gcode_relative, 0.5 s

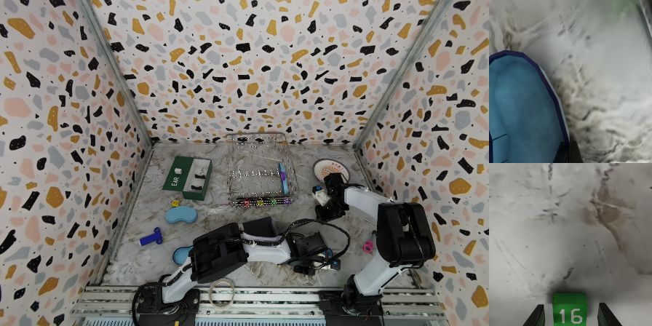R 303 -280 21, 9 3 -100, 32 -95 0, 41. L 123 -195 21, 6 -52 -85, -95 22 -20, 3. Camera -110 67 870, 64 -1 -77, 1 -100 2

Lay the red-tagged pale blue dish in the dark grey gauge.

T1 G91 G1 X0.7 Y-0.4 Z0.0 A0.0 B0.0 C0.0 S39.7
T2 G91 G1 X-0.1 Y0.0 Z-0.5 A-0.4 B0.1 C-0.3 S24.2
